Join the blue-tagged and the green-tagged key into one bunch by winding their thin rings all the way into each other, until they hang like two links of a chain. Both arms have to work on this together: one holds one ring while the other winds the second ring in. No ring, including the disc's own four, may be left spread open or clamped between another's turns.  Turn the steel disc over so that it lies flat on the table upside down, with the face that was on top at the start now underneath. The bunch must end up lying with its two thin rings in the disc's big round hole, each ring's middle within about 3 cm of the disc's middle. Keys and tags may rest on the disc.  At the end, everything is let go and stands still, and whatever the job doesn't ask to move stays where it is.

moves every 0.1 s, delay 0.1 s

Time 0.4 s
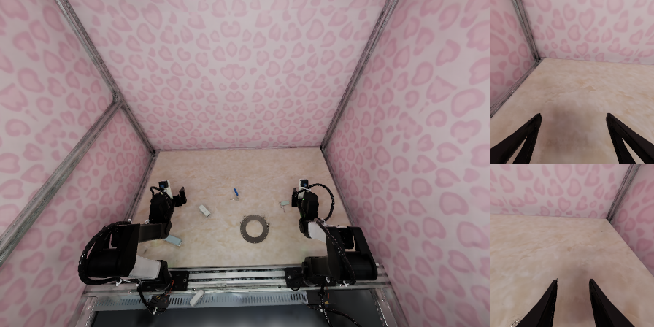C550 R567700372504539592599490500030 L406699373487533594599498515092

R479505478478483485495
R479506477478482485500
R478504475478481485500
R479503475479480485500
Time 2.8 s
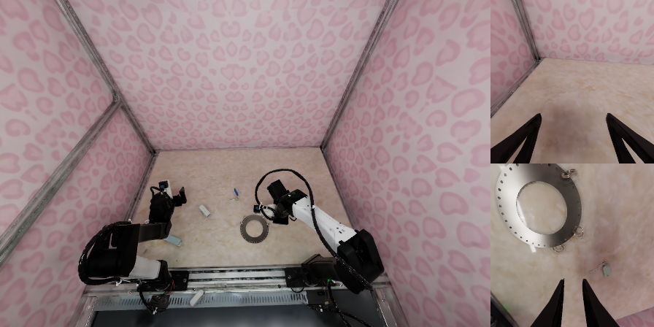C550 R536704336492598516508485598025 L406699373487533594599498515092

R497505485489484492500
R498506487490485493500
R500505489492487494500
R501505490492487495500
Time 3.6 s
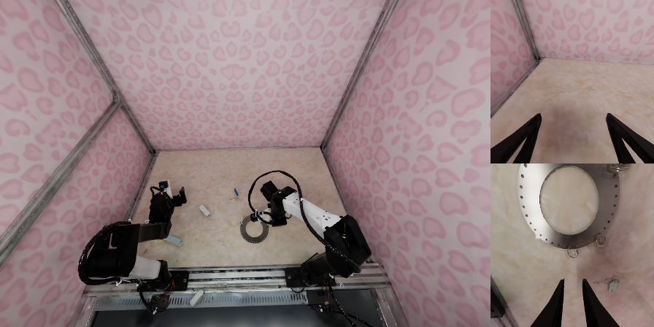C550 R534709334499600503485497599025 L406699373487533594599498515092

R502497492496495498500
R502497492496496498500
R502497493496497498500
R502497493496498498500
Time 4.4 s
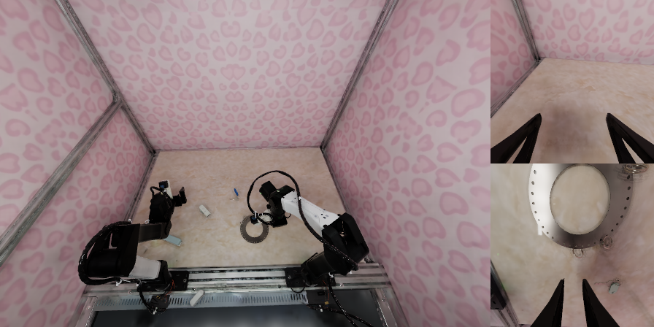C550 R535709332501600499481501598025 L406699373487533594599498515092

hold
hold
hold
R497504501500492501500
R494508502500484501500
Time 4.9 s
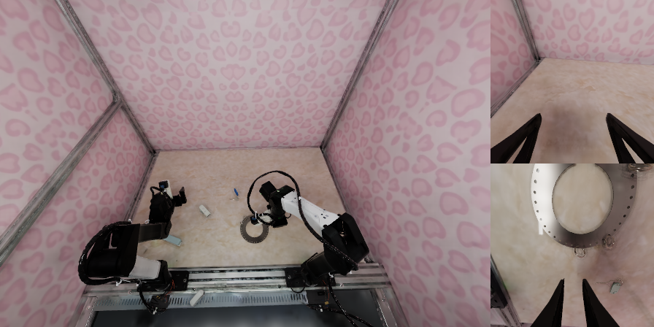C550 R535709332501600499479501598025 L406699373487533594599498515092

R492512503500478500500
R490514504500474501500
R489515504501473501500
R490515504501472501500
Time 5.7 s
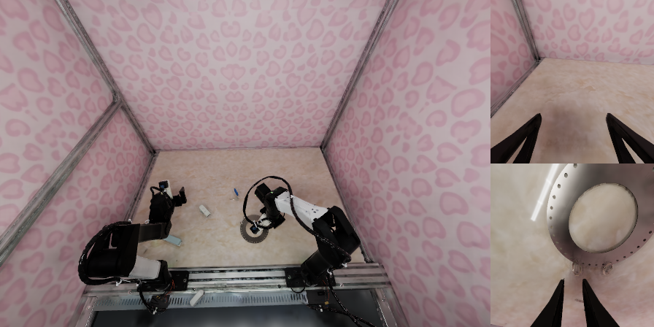C550 R530715334501600499437502578025 L406699373487533594599498515092

R498513500500484500500
R499514499500484500500
R499515499500485500500
R500512498500489500500
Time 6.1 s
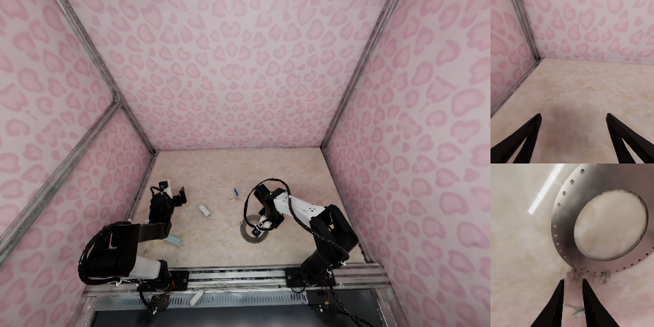C550 R529717334501600499426501568025 L406699373487533594599498515092

R499509498500493500500
R499506498500496500500
R500506498
R501506497
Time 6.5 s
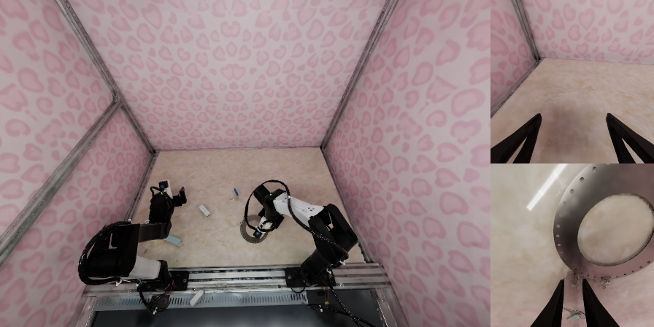C550 R529718335501600500423501564025 L406699373487533594599498515092

R501506497
R501505497
R500503499
hold
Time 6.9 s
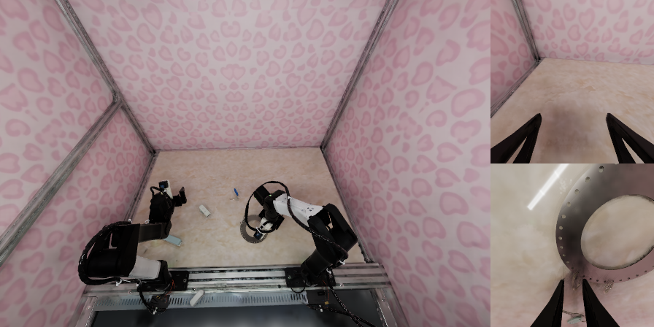C550 R529719334501600499422501563025 L406699373487533594599498515092

hold
hold
hold
R500500499500500500475
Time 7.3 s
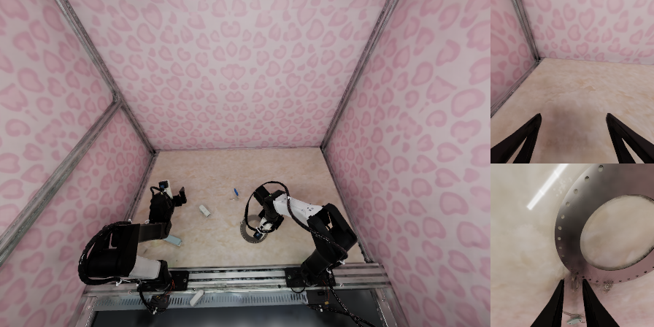C550 R529719334501600500422501563025 L406699373487533594599498515092

R500500499500500500475
R500500500500500500492
hold
hold
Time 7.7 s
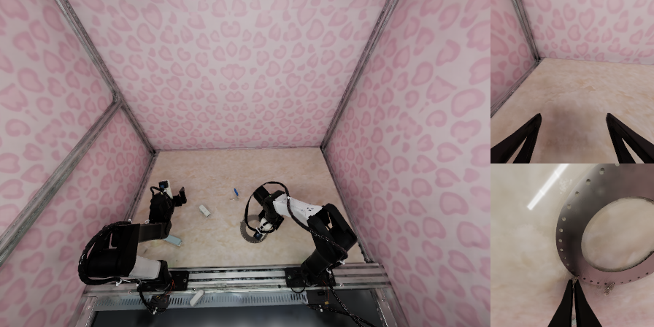C550 R529720334501600499422501563004 L406699373487533594599498515092

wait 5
R500493500500507500497
R499487500500514500497
R498476500500522500497
R497465501500527500497
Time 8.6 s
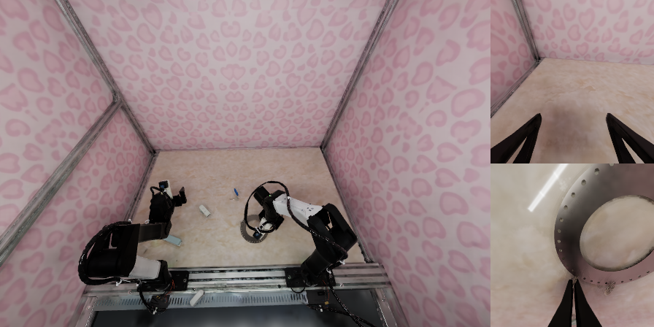C550 R529718334502600499428502569004 L406699373487533594599498515092

R495454500501529500497
R496447497501531500497
R497445494500531500497
R500445491498532499497
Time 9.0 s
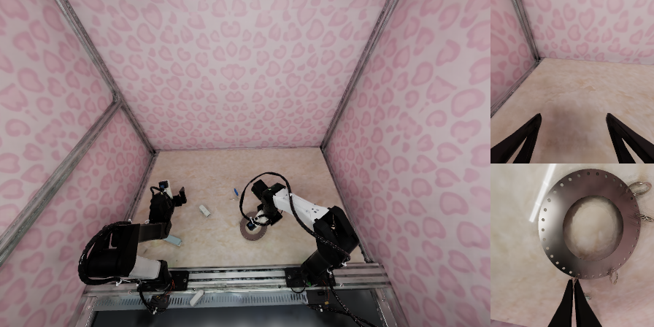C550 R526705336500600501449499586004 L406699373487533594599498515092

R501449490498532499497
R501451489497532499497
R501458489498526499497
R501463490498519499497
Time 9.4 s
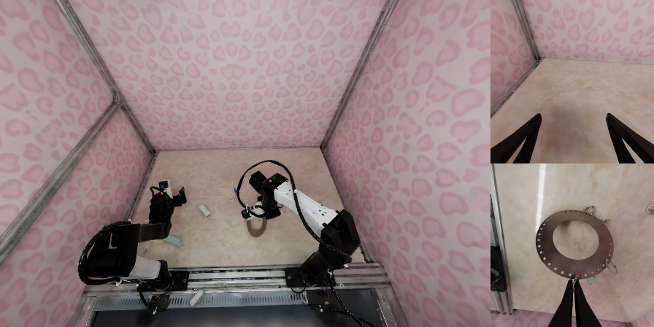C550 R524690335500600501474499597004 L406699373487533594599498515092

R503476491498512498497
R504486492498507498497
R504494494498504498497
R502495496
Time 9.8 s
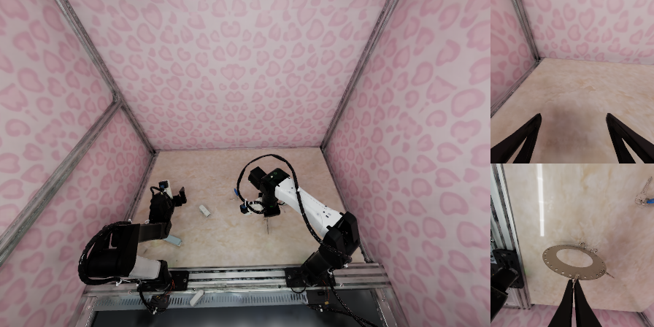C550 R525685333501600499482501598004 L406699373487533594599498515092

R501495499
R500495500
R500496501
R500498500
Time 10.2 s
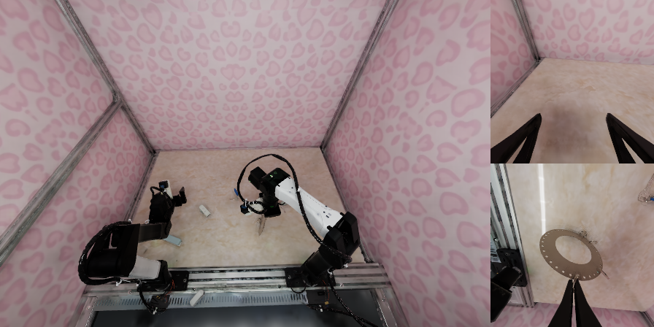C550 R525685333501600498484502599004 L406699373487533594599498515092

hold
hold
hold
hold
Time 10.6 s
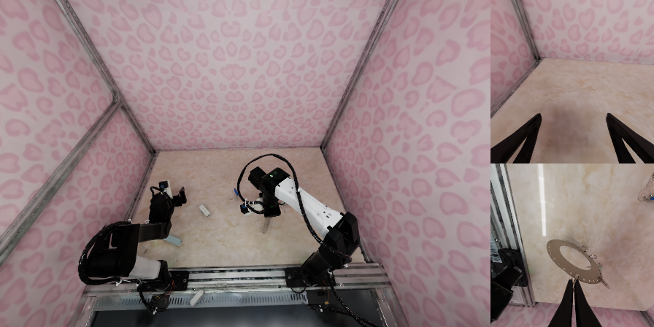C550 R525684332502600498484502599004 L406699373487533594599498515092

hold
hold
hold
hold
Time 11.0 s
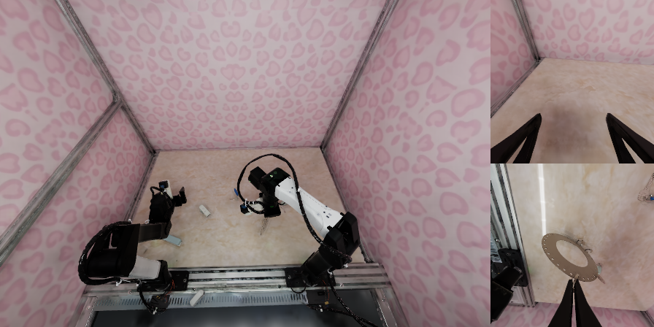C550 R525684332502600498484502599004 L406699373487533594599498515092

hold
hold
hold
hold
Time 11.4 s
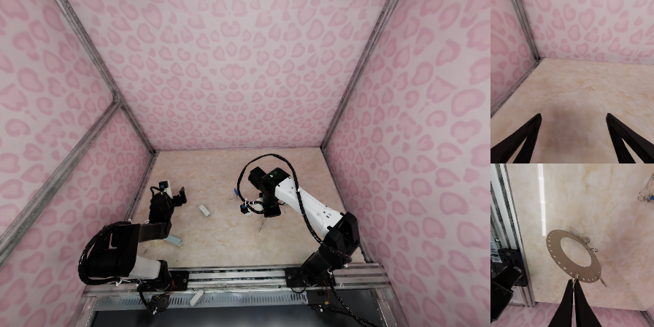C550 R525684332502600498484502599004 L406699373487533594599498515092

hold
hold
hold
hold
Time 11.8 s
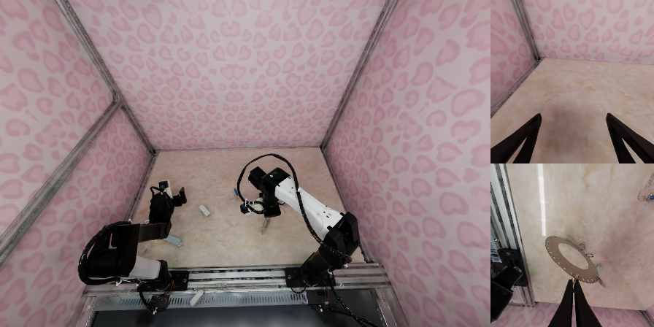C550 R525684333502600498484502599004 L406699373487533594599498515092

hold
hold
hold
hold
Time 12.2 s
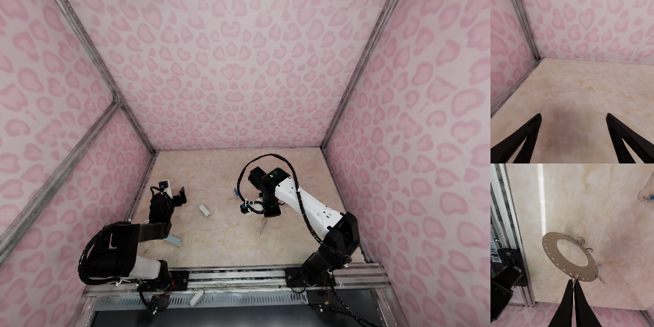C550 R525684333502600498484502599004 L406699373487533594599498515092

hold
hold
hold
hold
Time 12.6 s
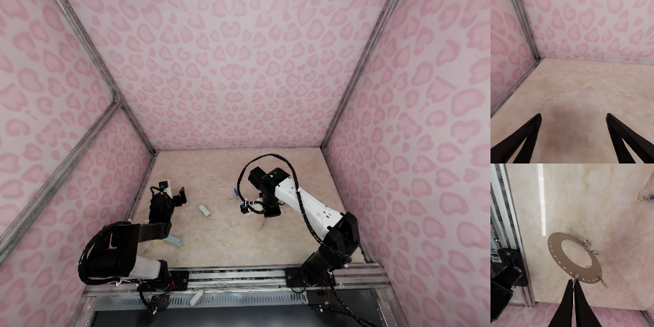C550 R525684333502600498484502599004 L406699373487533594599498515092

hold
hold
hold
hold
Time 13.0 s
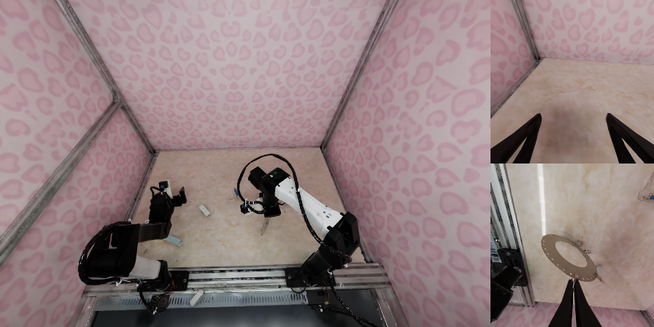C550 R525684333502600498484502599003 L406699373487533594599498515092

hold
hold
hold
hold
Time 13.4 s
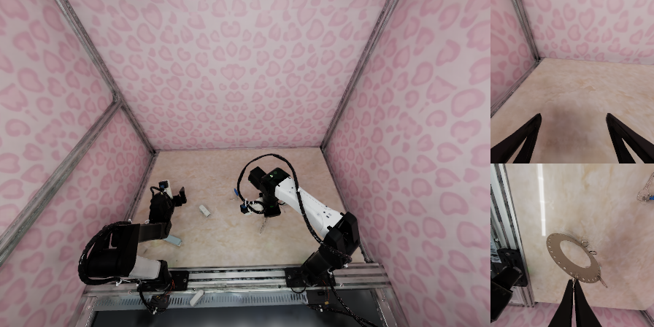C550 R525684333502600499484502599003 L406699373487533594599498515092

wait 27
R497503500500494501498
R493506499500488500498
R486508498500485500498
R481511497500484500498
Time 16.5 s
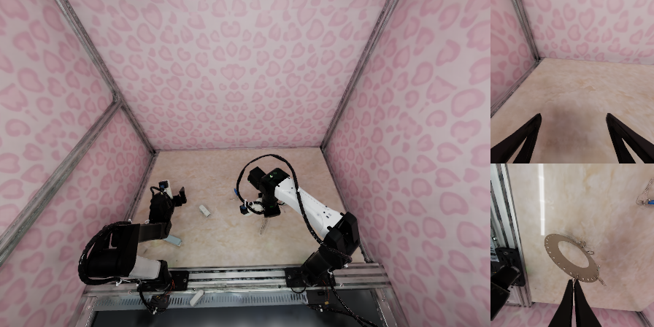C550 R523684332501600500477501597003 L406699373487533594599498515092

R473512497499489500498
R467514498498494499498
R462518498498498499498
R460519499
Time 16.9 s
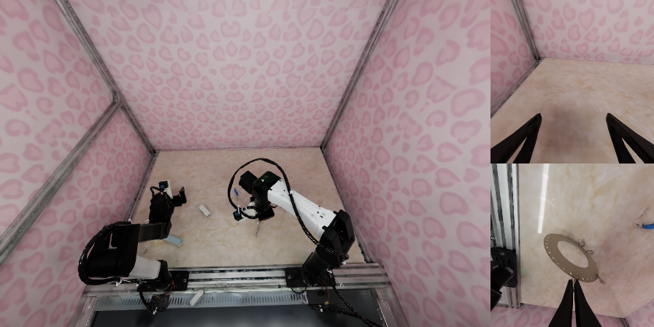C550 R514686331500600500465500594003 L406699373487533594599498515092

R462525497
R462531497498503498498
R465537496497507497498
R468542495496511496498
